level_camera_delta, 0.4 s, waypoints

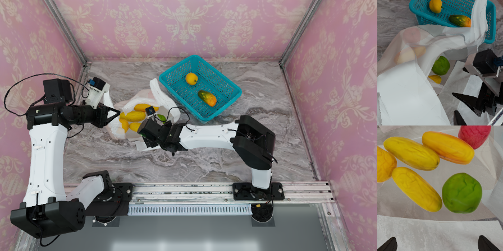R -130 764 393, -35 72 60, 88 2 48, 80. L -257 612 390, 54 67 51, 81 -25 -53, 26. Camera 872, 1 88 48, 100 -1 0

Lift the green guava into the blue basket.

R500516517497508500501 L500500500500500500491
